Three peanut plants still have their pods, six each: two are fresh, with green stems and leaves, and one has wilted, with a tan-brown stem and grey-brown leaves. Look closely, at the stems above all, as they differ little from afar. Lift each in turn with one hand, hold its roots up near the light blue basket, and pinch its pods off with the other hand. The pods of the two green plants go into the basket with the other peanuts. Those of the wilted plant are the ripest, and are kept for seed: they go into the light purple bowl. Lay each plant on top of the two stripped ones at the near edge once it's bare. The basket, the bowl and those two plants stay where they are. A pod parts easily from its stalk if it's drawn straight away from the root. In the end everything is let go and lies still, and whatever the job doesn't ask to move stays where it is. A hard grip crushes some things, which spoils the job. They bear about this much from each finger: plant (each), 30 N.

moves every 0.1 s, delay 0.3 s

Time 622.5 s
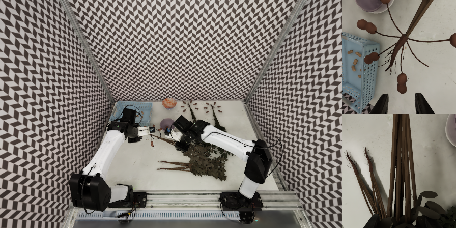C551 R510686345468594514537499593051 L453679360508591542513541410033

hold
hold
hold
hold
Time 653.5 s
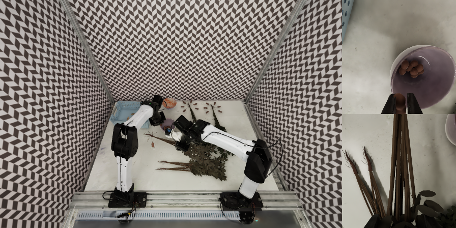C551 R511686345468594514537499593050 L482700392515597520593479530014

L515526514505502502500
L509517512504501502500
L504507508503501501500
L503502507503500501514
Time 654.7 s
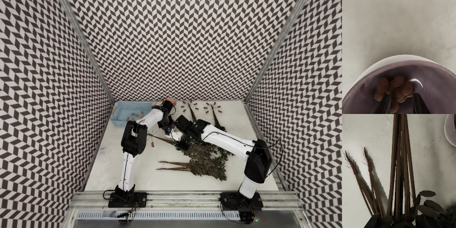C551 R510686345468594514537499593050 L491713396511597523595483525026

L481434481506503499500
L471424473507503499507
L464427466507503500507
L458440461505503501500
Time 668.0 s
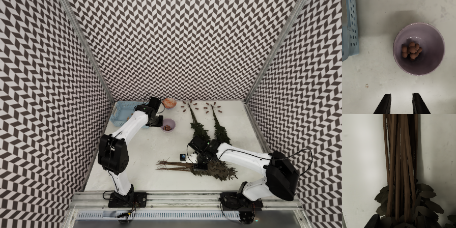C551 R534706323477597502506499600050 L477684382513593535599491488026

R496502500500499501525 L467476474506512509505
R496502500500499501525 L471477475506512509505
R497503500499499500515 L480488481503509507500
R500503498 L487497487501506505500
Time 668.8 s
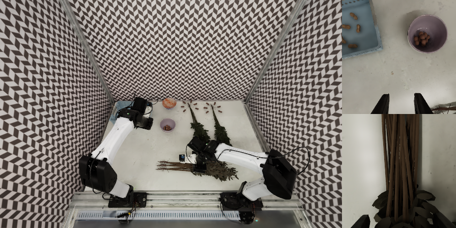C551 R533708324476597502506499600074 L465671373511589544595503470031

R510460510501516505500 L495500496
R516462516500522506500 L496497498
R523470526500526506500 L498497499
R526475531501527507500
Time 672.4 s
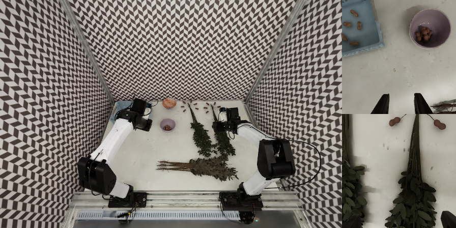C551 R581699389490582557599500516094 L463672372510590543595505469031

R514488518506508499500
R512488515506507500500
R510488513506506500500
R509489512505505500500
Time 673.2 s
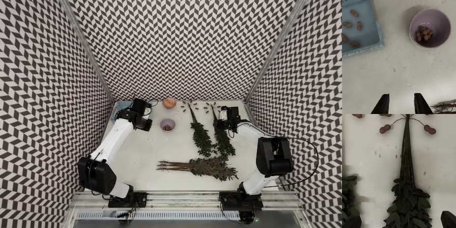C551 R584699392494581559599500511094 L463672372510590543595505469031

R502497504
hold
hold
hold
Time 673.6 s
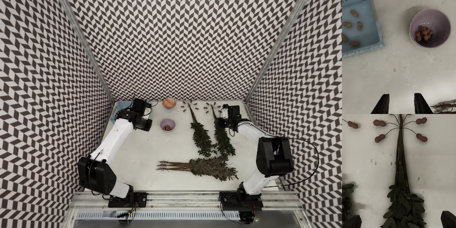C551 R586697395496578562600499507094 L463672372510590543595505469031

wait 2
R500505499495499499500
R500511498490499499500
R501518496484499499500
R501526491480499498500
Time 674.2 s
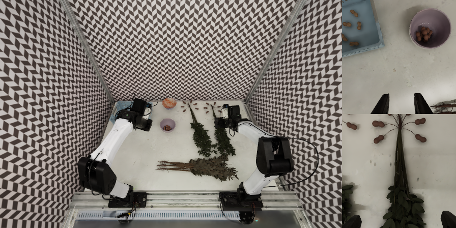C551 R586697395497578562600499506094 L463672372510590543595505469031

R502533486477499498500
R502538481477499498500
R503539478480499498500
R503537477484499499500
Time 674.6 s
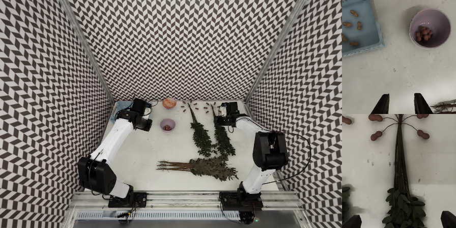C551 R586700398497584554600499506094 L463672372510590543595505469031

R503531480490499499500
R502527482494499499500
R502525480495499499500
R501523480496499499500
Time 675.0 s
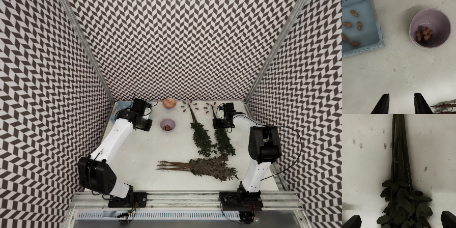C551 R586710395498592540600499506094 L463672372510590543595505469031

R501518479497499499500
R502515478
R502511476
R501505477
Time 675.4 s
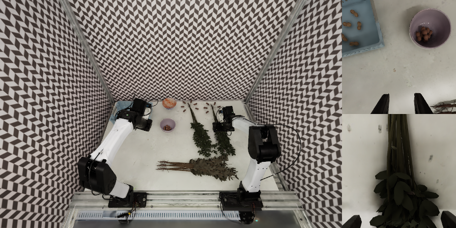C551 R586716391499593537600499506094 L463672372510590543595505469031

R501502479
R501503479
R501504479497498500500
R501505477497498500500
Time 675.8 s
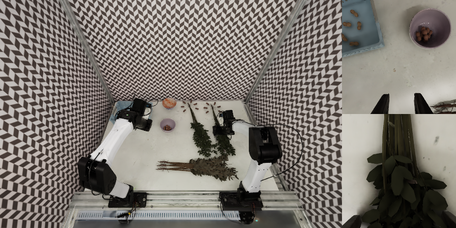C551 R587720387499593537600499506094 L463672372510590543595505469031

R501506476496498500500
R501507476496498499500
R501508477495498499500
R501509479495498499500
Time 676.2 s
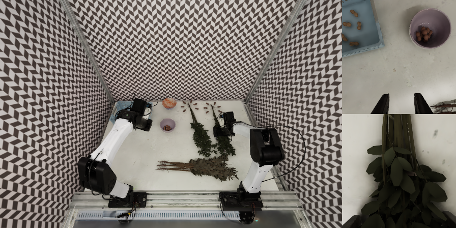C551 R587720385499592539600499505094 L463672372510590543595505469031

R501510480494498499500
R501510481494498499495
R501510480494498499495
R501510481494498499492
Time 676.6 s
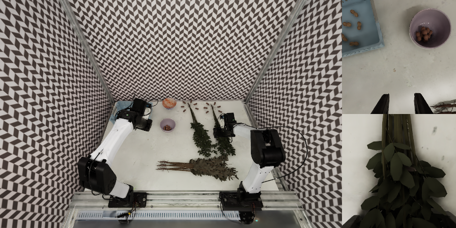C551 R587720385498592540600499505094 L463672372510590543595505469031

R501510480494498499492
R501510480493498499492
R502509481493499499492
R502509484493499499492
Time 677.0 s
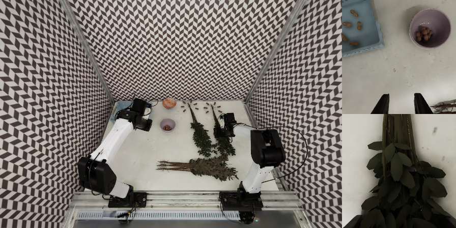C551 R587720385498591541600500506086 L463672372510590543595505469031

R502509484494499499492
R502508486494499499492
R502508486494499499495
R501508488494500499506
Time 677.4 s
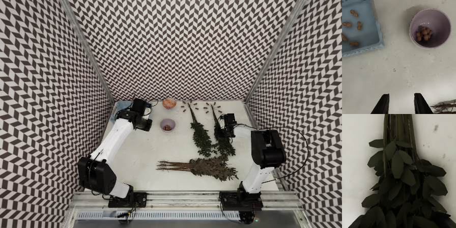C551 R587720384498591541600500507079 L463672372510590543595505469031

R501508488494500499500
R501508489494500499500
R501508490495500499500
R501508490495500499500
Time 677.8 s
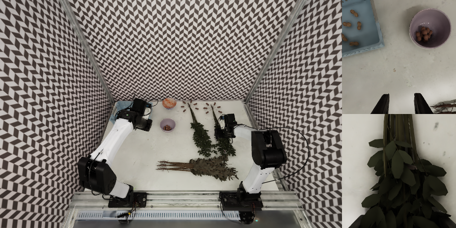C551 R587720383498591541600499507078 L463672372510590543595505469031

R501507490495500499500
R501508490495500499500
R501508490495500499500
R501508491495500499500
R501507491495500499500
R501507491495500499500
R501507491495500499500
R501507491495500499500
R501507491496500499500
R501507492496500499500
R501507492496500499500
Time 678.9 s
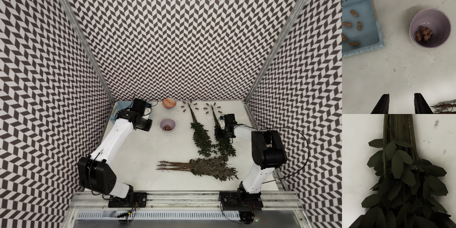C551 R587720383498592540600499507078 L463672372510590543595505469031

R501507492496500499500
R501507492496500500500
R501507492496500500500
R501495495496500499500
R500484499496500499500
R500469503497500500500
R499455511
R497445523506501501500
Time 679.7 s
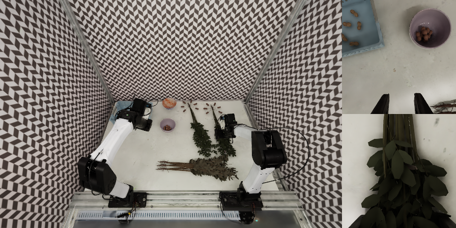C551 R587720381498593537600499507078 L463672372510590543595505469031

R496432532512501502500
R496439537517501502500
R495433537519501503500
R495426540521501503500
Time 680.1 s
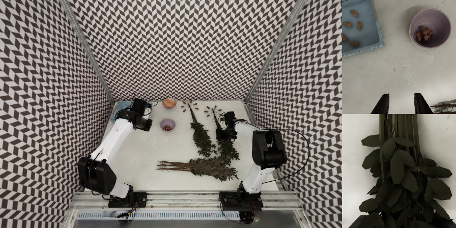C551 R588716374500598520600498508078 L463672372510590543595505469031

R494431544523501503500
R494440546525501503500
R495452542524501503500
R487445540523496504500
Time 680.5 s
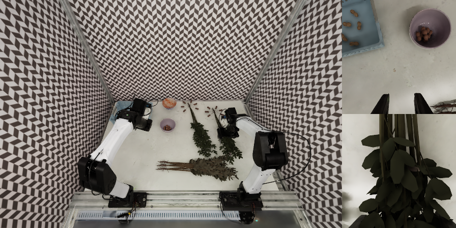C551 R588708372501599514600498508078 L463672372510590543595505469031

R480432542524491504500
R480432545525492505500
R484440545526495505500
R482443540525494505500
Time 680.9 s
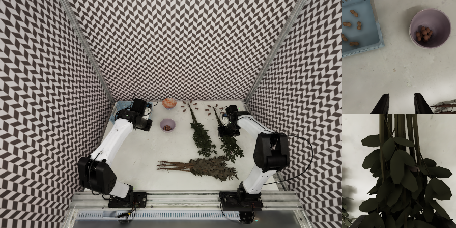C551 R588704372501599513599498510078 L463672372510590543595505469031

R472443537523487506500
R472444540524488507500
R463441542525483508500
R459448541524480509500
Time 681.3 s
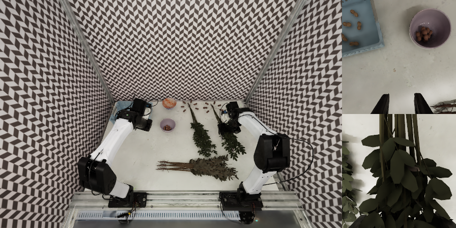C551 R587697372500599514599497516078 L463672372510590543595505469031

R453452540523476509500
R448458540522474510500
R447464540521473510500
R446469541520473510500
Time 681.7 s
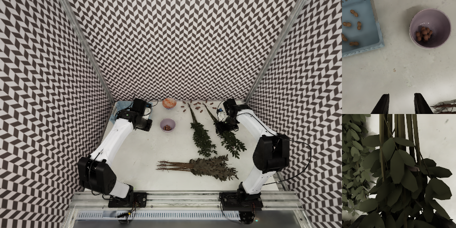C551 R580691373496599515594499533078 L463672372510590543595505469031

R445471540519472511500
R444470540519472512500
R444470540520472513500
R443471539519472513500
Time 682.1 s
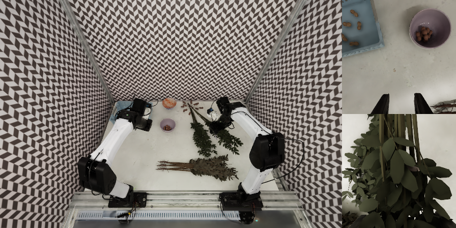C551 R568690374489599512582502557078 L463672372510590543595505469031

R442472538519472513500
R440474537518472514500
R440475535517472514500
R442476534517473514500
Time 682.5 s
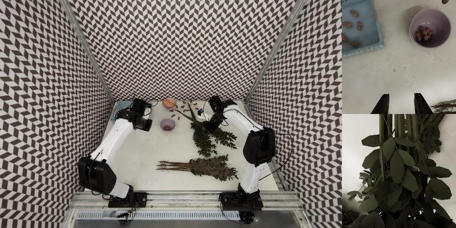C551 R557691376483598507564506577078 L463672372510590543595505469031

R443476533516475515500
R454474531516482514500
R460473529516486514500 L501500508499501499500
R465473528515490514500 L503500514499502498500
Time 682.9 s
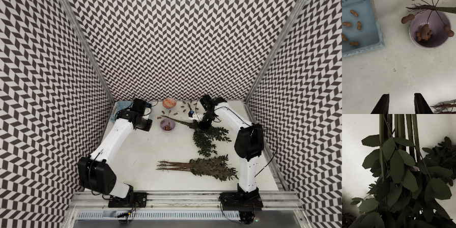C551 R546693378478598500540509591078 L463672372510590543595505469031

R465473529515491514500 L503498519500503498500
R465474529515493514500 L504494516501504497500
R468474528515495514500 L505490514502504497500
R471473527515497514500 L505490512503504497500
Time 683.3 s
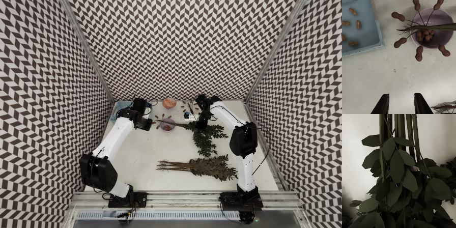C551 R541694378477597496527510596078 L463674374510591541595504469031

R473472528516499514500 L505492512502504498500
R473472529516500514500 L505493511502504498500
R473472529516500514500 L505493513502504498500
R474473528515500513500 L504493512502504498500
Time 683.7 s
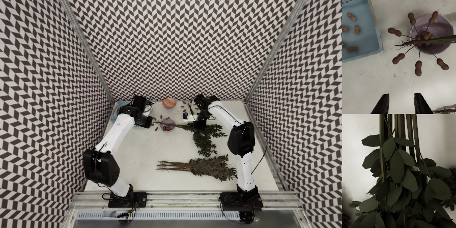C551 R540694378477597494522511597078 L464674377512591540594502467031

R479477525514500511500 L504492510502503498500
R486484520511501508500 L503492507502503498500
R492490515508501505500 L503492504502503499500
R496492511506501503500 L502492503502502499500
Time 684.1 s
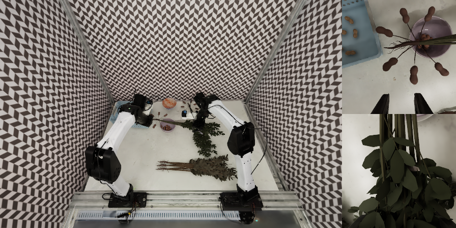C551 R535690381470595499520507598078 L464675380514591539594501465031

R498493508505501502500 L502492503
R500494505503501501500 L502492503
R501495502 L502493503
R502496500 L501497501
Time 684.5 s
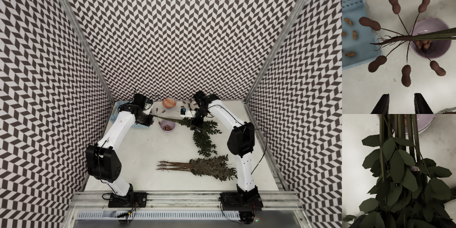C551 R533689384466594504520503598078 L464674381514591540593501464031

R502497500
L500502498
L500502498
L500502499
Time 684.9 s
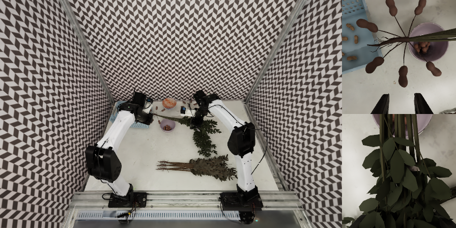C551 R532688385465593506521501598078 L465672382516590542593501463031

hold
L503512505503498501500
L507523511508496502500
L508531516508496502500
L508527519508496502500
L506509520509496500500
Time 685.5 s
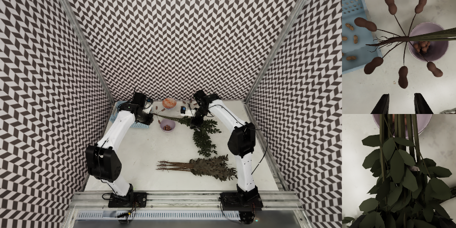C551 R532687385465593507521501598078 L465674382516590541593501463031

L503502516508497500500
L501501508505497500500
L501501505503498501500
L501502502502498501500
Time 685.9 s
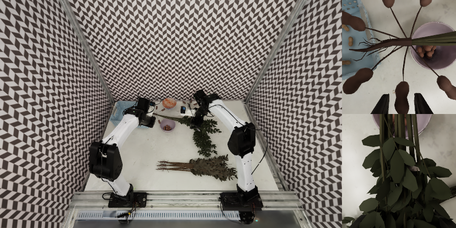C551 R532687385465593507521501598078 L467682385514588545594503465031

L501503501502498501495
L501503501501498501495
L500501500501499500492
L500498501501499500492
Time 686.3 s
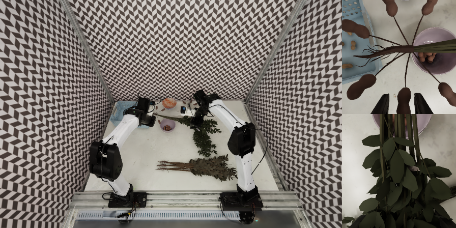C551 R532687385465593507521501598078 L467682387513587547594504466030

L500498501501500500492
L499499500500500500492
L498499500500500500492
L498499500500500500493
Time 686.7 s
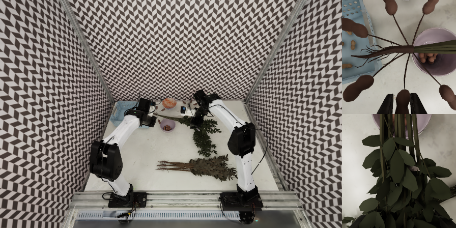C551 R532687385465593507521501598078 L467683387513587548594505467020

L498499500
hold
hold
L497499494500500500506
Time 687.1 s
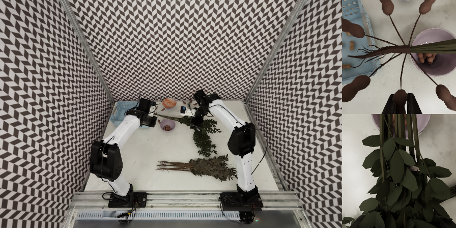C551 R532687385465593507521500598078 L468683387513587548594505466013

L495498489
L492497484
L491495480
L490493478
R503502503 L489493476
R504502505501503499500 L476495485501503501500
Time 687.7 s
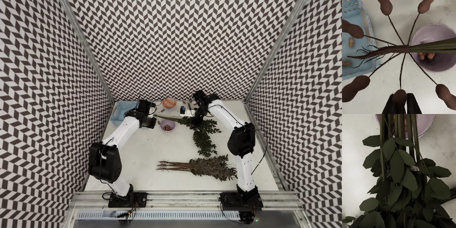C551 R532687384465593506519501598078 L467683384513587548594504467013

R505502505501503499500 L464498494501506501500
L463500502502509501500
R495501498 L470505509502513501500
R494501496 L478508517503516500500
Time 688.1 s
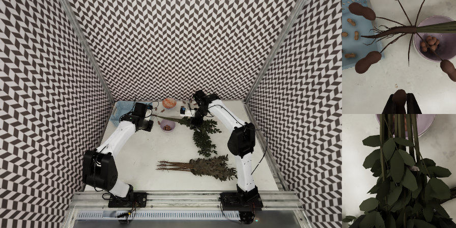C551 R533687385466594506521501598078 L461682380512586549594506468013

R496501496 L479510525504517500500
R497501497 L483513534504517500500
R498501497 L487508541506517500500
R498500497 L491503546508517499500
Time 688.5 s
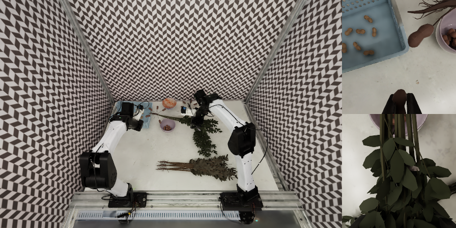C551 R533687386466594508522500598078 L447684382512586549593508463013

R498500497 L498498534508513498500
R498500498 L499500534507512498500
R498500498 L502502537506512499500
L500505547506513499500
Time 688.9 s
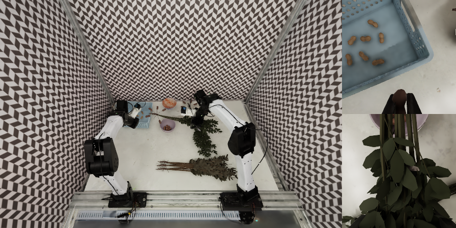C551 R533687386466594507522500598078 L440690392516586549588510454013

L501505535505510499500
L504508532504510498500
L508509533504511498500
L510512543505512498500
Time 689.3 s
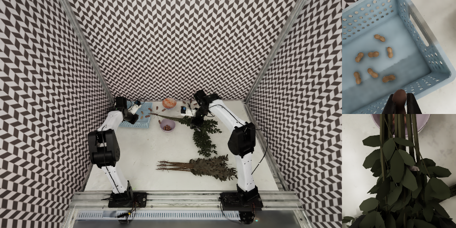C551 R533688385465594507522501598078 L438693404520584550584512447013

L509511531504510498500
L514516527504510499500
L518518528505511499500
L520521537506513499500
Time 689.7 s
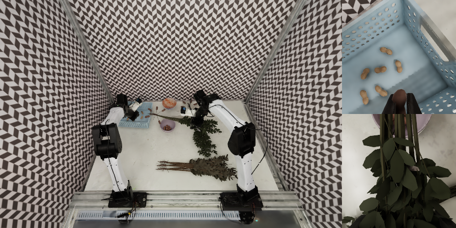C551 R533688385465594507521501598078 L437697414522583551580515442013

L523530534506515499500
L525536527506516500500
L523530518506514499500
L519515514506511499500
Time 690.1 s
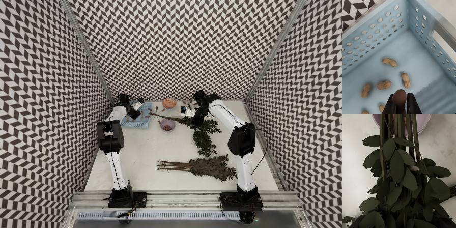C551 R533688385465594507521501598078 L438704422524582552576517437013

L515502510505508498500
L513496508504506498515
L512497506503505497515
L512498505502505497510
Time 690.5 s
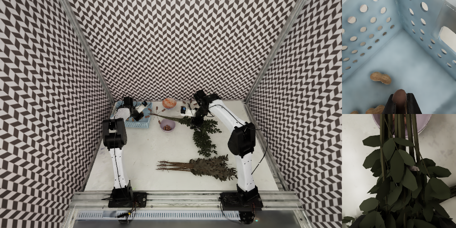C551 R533688385465594507521501598078 L442714426528581551570520431013

L512498505502505497500
L511499504502504497500
L508503501500503498500
L502488499499502501500
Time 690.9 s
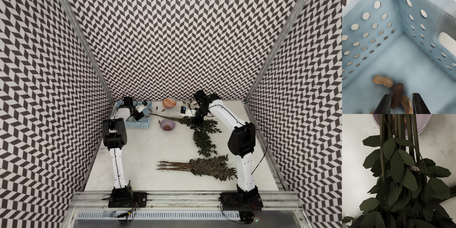C551 R533688385465594507521501598078 L442712427529580553568521430026

L496472498499502505500
L493452491499502508500
L490441482498503511500
L493435468497503513507
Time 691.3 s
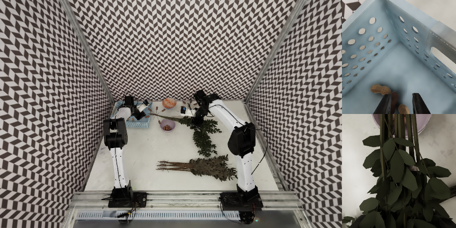C551 R533688385465594507521501598078 L445711429532579553566521428026

L496425461498504514507
L501423455499504514500
L505427452499504514500
L509437448497504514500
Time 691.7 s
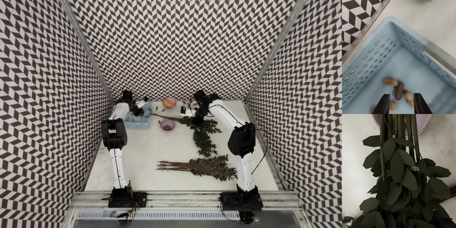C551 R533688385465594507521501598078 L444699426529582550561525424031

L511444446496504515500
L513458446495504515500
L511469448496503514500
L507479453496502512500
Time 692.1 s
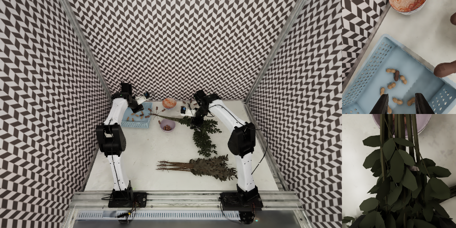C551 R533688385465594507521501598078 L449678415524584549552532421033

L501488462496500510500
L497499469496499509500
L495506473497498508500
L495508474498498507500
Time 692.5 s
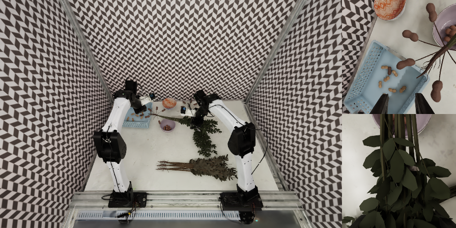C551 R533688385465594507521501598078 L457668404519586546542535417033

L495501480500499507500
L495495486503499506500
L495493489504499505500
L495495487503498505500
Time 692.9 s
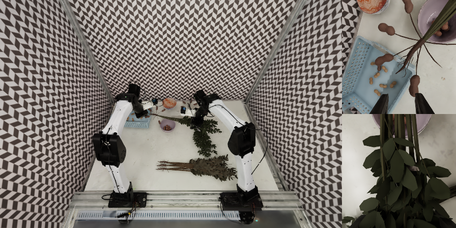C551 R533688385465594507521501598078 L458673397516590541539532414033

L495495487503498505500
L496495488503499505500
L494493490503498504500
L492492492503498504500
